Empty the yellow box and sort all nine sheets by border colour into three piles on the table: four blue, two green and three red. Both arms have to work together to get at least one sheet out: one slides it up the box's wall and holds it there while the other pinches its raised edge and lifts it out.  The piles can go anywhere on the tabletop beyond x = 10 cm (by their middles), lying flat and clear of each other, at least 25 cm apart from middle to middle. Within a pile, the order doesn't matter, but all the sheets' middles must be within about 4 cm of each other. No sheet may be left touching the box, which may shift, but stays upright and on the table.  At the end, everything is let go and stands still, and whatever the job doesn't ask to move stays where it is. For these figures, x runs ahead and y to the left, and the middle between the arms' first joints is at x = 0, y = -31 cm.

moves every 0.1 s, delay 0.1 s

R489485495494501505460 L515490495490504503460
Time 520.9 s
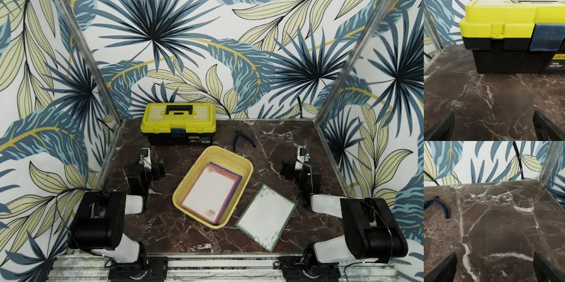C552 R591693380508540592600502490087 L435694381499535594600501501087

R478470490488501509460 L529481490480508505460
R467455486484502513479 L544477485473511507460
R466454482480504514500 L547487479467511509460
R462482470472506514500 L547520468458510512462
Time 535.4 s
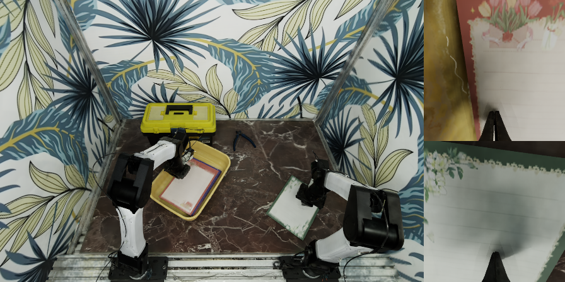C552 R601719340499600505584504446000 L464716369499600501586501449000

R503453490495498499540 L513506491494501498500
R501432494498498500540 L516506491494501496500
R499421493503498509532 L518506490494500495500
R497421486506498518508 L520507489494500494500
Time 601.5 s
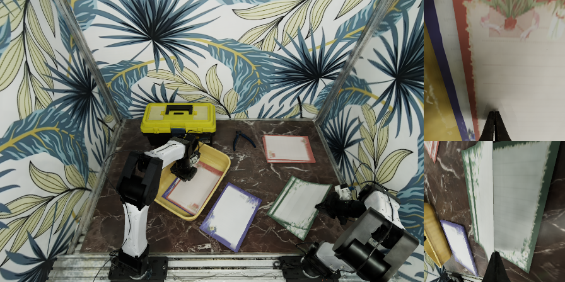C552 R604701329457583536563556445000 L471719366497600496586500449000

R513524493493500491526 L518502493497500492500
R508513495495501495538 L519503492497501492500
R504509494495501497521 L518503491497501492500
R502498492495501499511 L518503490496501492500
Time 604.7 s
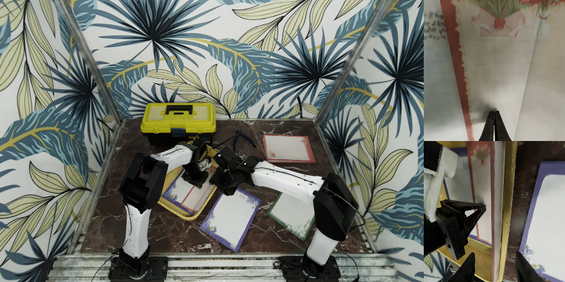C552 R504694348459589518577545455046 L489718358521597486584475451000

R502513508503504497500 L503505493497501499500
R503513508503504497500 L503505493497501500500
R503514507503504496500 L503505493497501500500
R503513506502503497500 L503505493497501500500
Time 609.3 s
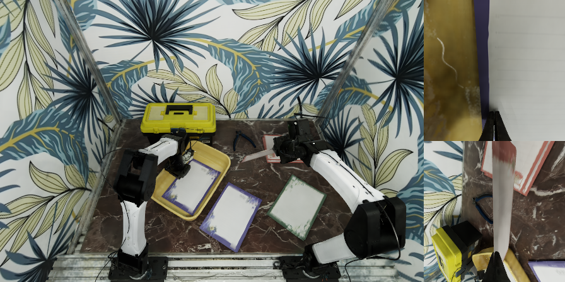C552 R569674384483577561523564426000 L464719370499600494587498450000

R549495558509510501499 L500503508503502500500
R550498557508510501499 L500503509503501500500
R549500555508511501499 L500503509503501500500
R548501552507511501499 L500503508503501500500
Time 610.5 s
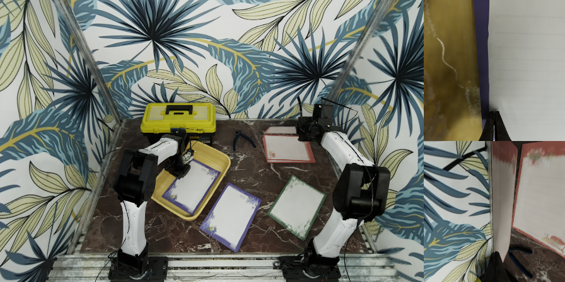C552 R599674412497567574499574432000 L464719370499600494587498450000

R507503508501502498499 L500503508503501500500
R506503505 L500503508503501500500
R504501502 L499503508503501500500
L499503508503501500500
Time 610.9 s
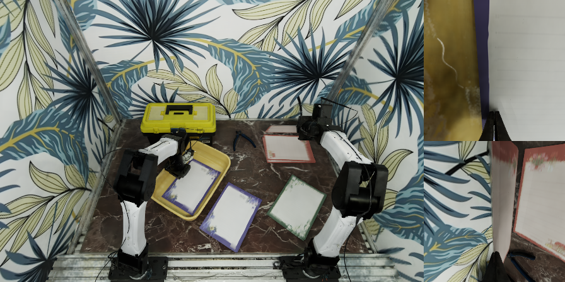C552 R601675414499567574498574433000 L464719370499600494587498450000

L500503508503501500500
L500503508503502500500
L500503508503502500500
R499511492 L503504506503502500500
R499522485 L506505504503502500500
R499532476496500500499 L509505503502502499500
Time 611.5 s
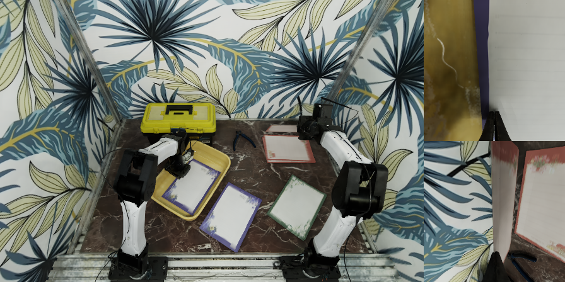C552 R601677415500566575498575434000 L464719370498600495586499450000

R499531471493499500500 L511506501502502498500
R500525470490499499499 L513506500501501497500
R500526466487499499499 L515507499500501496500
R500538459481499499499 L518507497499501494500
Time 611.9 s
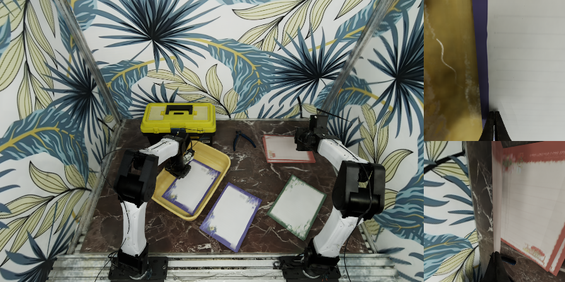C552 R601689408500573568498568427000 L464719370496600496586501449000

R499551452475499499499 L521507496499501493500
R499553458476499500499 L523508494498502493500
R499554466478500500499 L525508493498502492500
R499545473483500500526 L525508491497502491500
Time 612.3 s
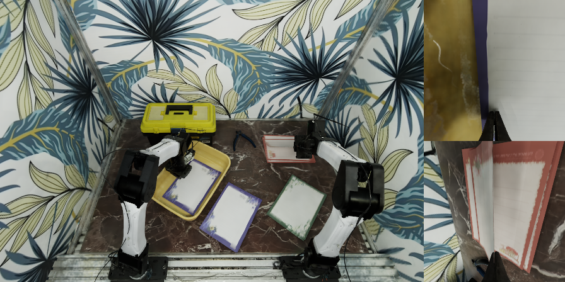C552 R601699400500583556498556417000 L465719370496600497586501449000

R499531477487500500526 L525509490496501491500
R499516481491499500538 L525509488495501491500
R499509484493499500521 L527509487495502490500
R499498483493499500511 L528509486494502489500
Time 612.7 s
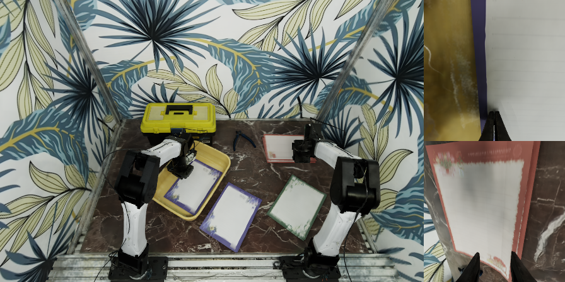C552 R601706397500587549498549413041 L467719370497600498586501450000

R499486483494499500500 L528510485494502489500
R495468484495493500500 L528510484493502489500
R491450487497487500500 L528509483493502489500
R475450480498482500500 L529509481492502489500
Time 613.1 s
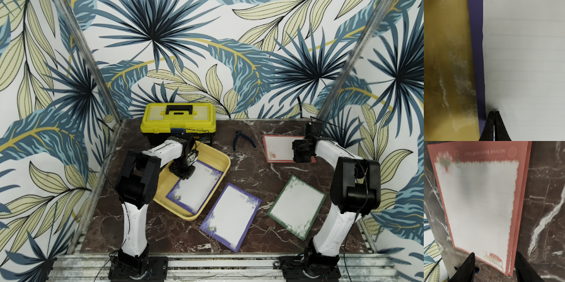C552 R601703396499589546501546411046 L470719369500600498586499449000

R458460470498479501500 L528510481492502489500
R441481456495478501500 L528510480491502489500
R428494451493476502500 L527510480491502490500
R426502447492477502500 L527510479491502490500
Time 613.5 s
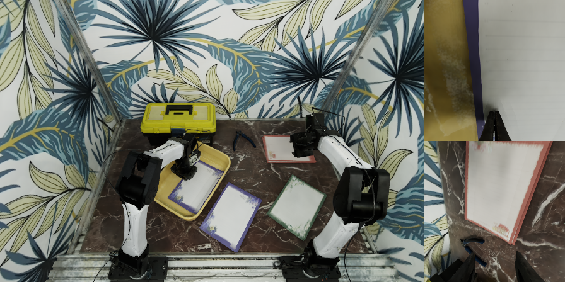C552 R590689392493587549517549415046 L473719368503600497586496449000

R430502448494478501500 L526509479491502490500
R433500449495479501500 L525510478491501490500
R434498450496480501500 L525509478491501490500
R436498451496480501500 L525509478491502491500
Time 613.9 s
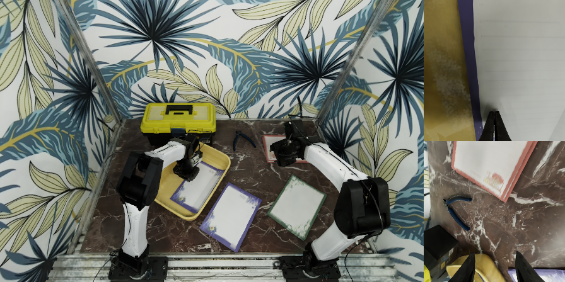C552 R566688381481588543538547420046 L476719366507600496586492449000

R438499451496481500500 L525510477490502491500
R440500451495482500500 L524509478490502491500
R441500451495483499500 L523510478490502492500
R444500452495484498500 L522509478491501492500
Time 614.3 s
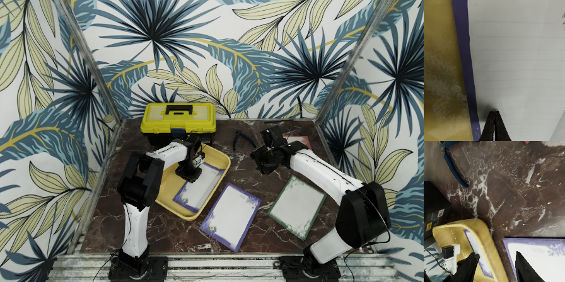C552 R543686369471588538555548432046 L480719365511599494585488449000

R445499453496484498500 L521509478491501493500
R444497457497484498500 L521509478491502493500
R443498460497484498500 L521509478491502493500
R451509467496487497500 L521509478491502493500
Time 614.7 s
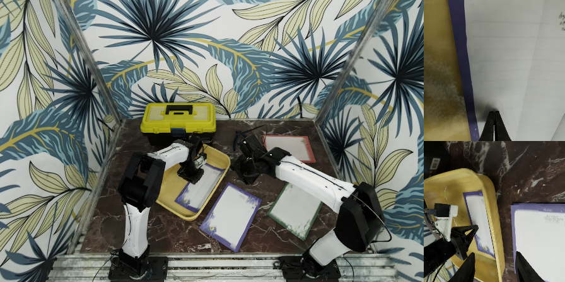C552 R521684357463588531568548445046 L483719363514599493585484450000

R461518472496489497500 L520509478491502493500
R476530483496495496500 L519509478491502493500
R483534493497498497500 L519509478491502493500
R488533500 L518509479491502494500
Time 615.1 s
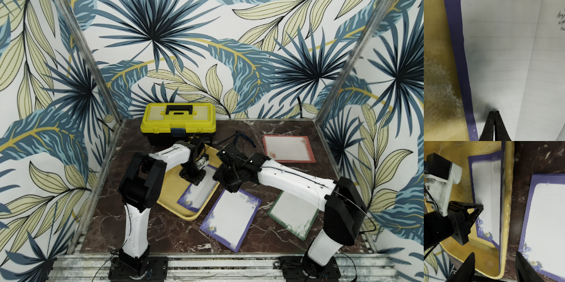C552 R507689350461589524576546454046 L485719361517598491584481450000

R492531500 L517510480491502495500
R497522496 L514510481492502496500
R501516493 L511510483492501497500
R503511491497501498500 L508510485493501497500
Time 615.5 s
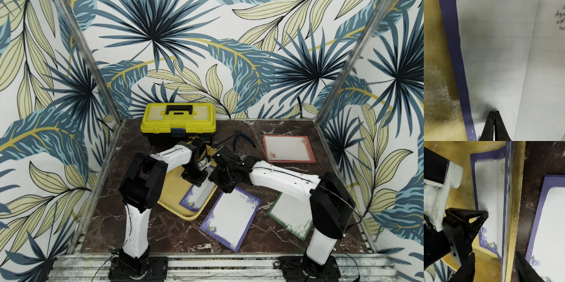C552 R503695352460588525575547454046 L488719360520597489584477450000

R504511490497501498500 L508510485493501498500
R505512489497501497500 L507510486493502498500
R506512489496500497500 L507510486493502498500
R506510490497500497500 L507510486493502498500
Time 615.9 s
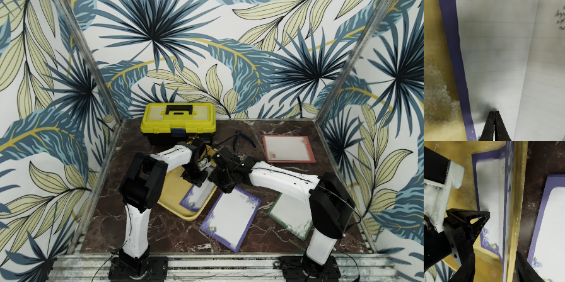C552 R503696352460588525575547454046 L488719360521597489584477450000

R504505494498500498500 L507510486494502498500
R503503496 L506510486494502499500
R502501497 L506510486494502499500
R502500498 L506510486494502499500
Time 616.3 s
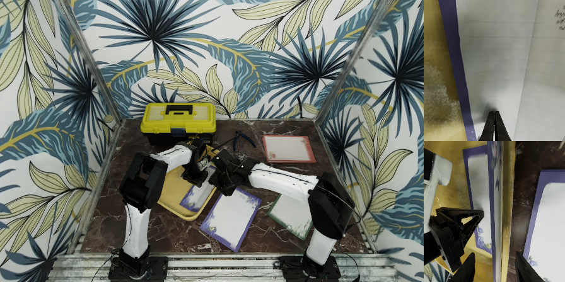C552 R504698350461589524576545453046 L489719359521597489584476451000

L506509486494502499500
L506510486494502499500
L506509486494502499500
L506510486494502499500
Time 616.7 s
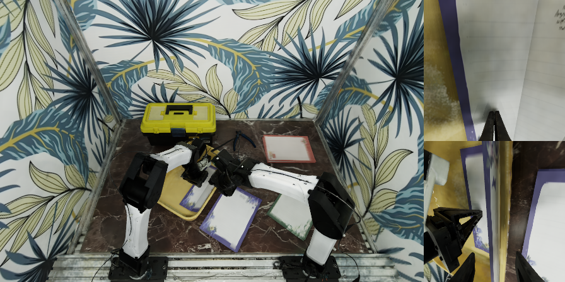C552 R504698350462590523576544452046 L489719359521597489584476451000

L506510486494502499500
L513510482491502494500
L520510478488502489500
R500499501500500500460 L519510478488502489500
R500499501500500500460 L515510481490502492500
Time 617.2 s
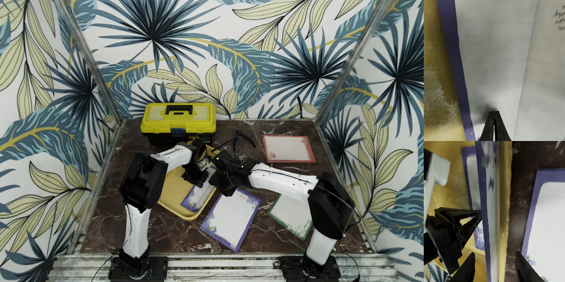C552 R504698350462590523576544452036 L491719358525596487582471451000

R500499501500500500474 L510511485492502496500
L507511487493502498500
R499498501 L505511488494502499500
R499498501 L505510488494502499500
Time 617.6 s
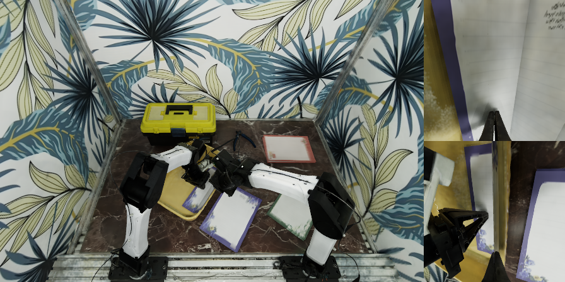C552 R504698350463590523576544452000 L493719357530594484581466452000

R499498501 L504511488494502500500
R499498501 L504511489494502500500
R499498501 L503511489494502500500
R499498502 L504510489495502500500
R499498501 L504510490495502500500
R499498501 L503510490495502500500
R498498501 L503510489495502500500
R499498501 L501497491495502500500
R499498501 L499484492495502500500
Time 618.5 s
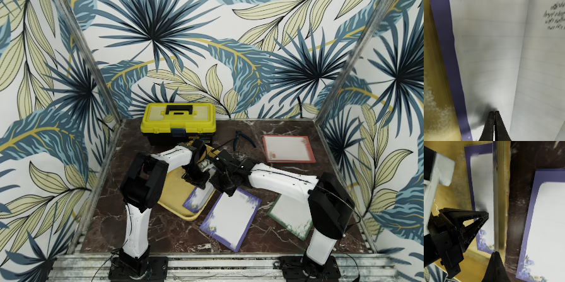C552 R504698350463590523577543453000 L493719357531594483581465452000

R502486500 L491472496497502503500
R504474498 L484461502500502505500
R512457493502500504500 L474454513506502509500
R520446487504500507500 L464449518510502513500
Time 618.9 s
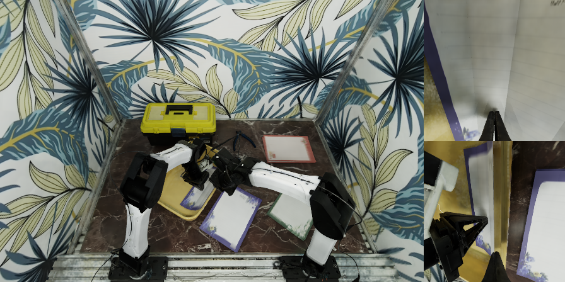C552 R504694350463590523576544453000 L491715355526594478582467453000

R529442478508499514500 L456446521513502515500
R535447472510498519500 L452445522514502517500
R536465461508498517500 L453448520513503518540
R529474458508497516500 L454450519513503518540
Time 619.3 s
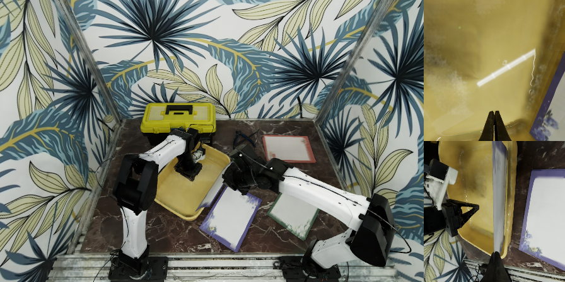C552 R514674343450580532568560457000 L479704361511599488585484450008

R519486459507497514500 L458454517509503513532
R514497460506497513500 L461456516507502507508
R505503475504498509500 L472464511505502503500
R500504491502500506500 L484473505504502502500
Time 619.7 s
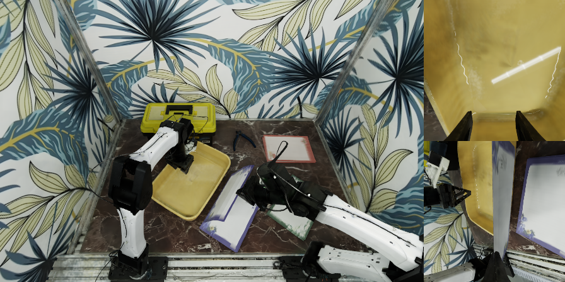C552 R523668329438569536559572464000 L468695367500600495586497450047

R495503503502501503500 L494480499503503501500
R495505504 L499481500503503500500
R496507503 L500481502504503499500
R497508502 L500481503504502499500
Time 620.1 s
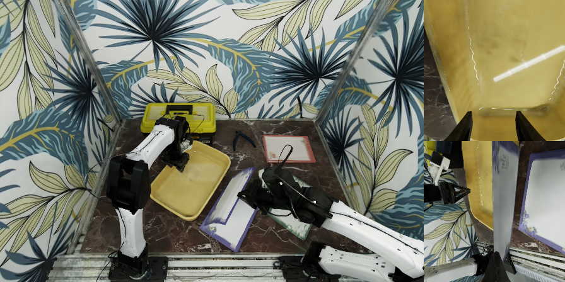C552 R523667328435566538556575465000 L464694367498600493587498450047

R498506501 L500483503504502499500
R498503501 L500487502503501499500
L500493500
hold
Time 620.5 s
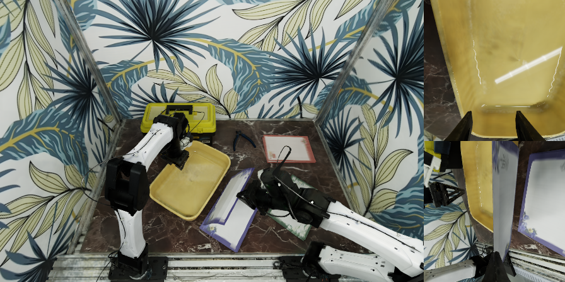C552 R522669328435566538556575466000 L464690368499600497586499448047

hold
hold
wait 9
R499511501
R498521501
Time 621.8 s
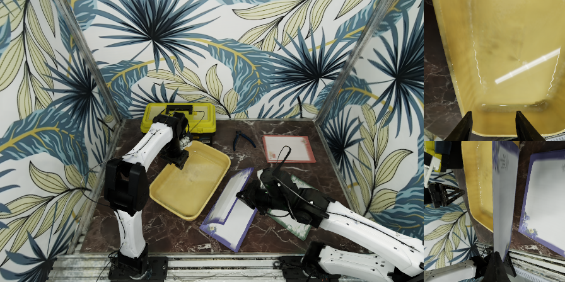C552 R522669328435566538556575466000 L464689368499600497585499448047

R500529500
R500527500
R505522498500500500500
R510518496500500499500
